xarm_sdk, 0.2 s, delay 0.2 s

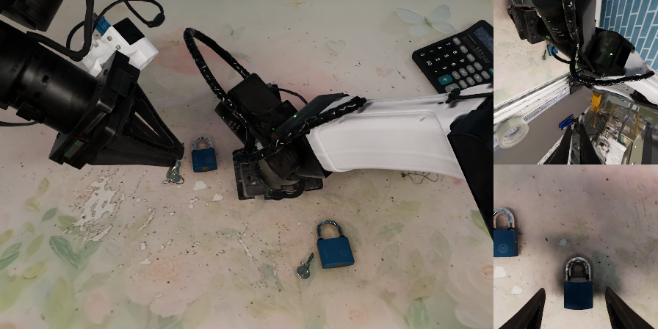R 318 -33 33, 42 9 -91, 17 -98 -2, 68. L 177 73 297, -10 -77 -63, 0 -63 78, 9. Camera -117 -12 716, 56 2 -83, 2 -100 -1
right.set_servo_cartesian([318.1, -33.2, 32.8, -178.7, -25.1, 9.4])
right.set_gripper_position(624)
left.set_servo_cartesian([177.1, 73.3, 297.5, 129.0, 3.6, -4.4])
left.set_gripper_position(86)

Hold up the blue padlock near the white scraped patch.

right.set_servo_cartesian([312.5, -39.6, 13.6, -180.3, -23.8, 10.1])
right.set_gripper_position(626)
left.set_servo_cartesian([163.2, 62.0, 332.6, 122.7, 1.3, -6.0])
left.set_gripper_position(25)
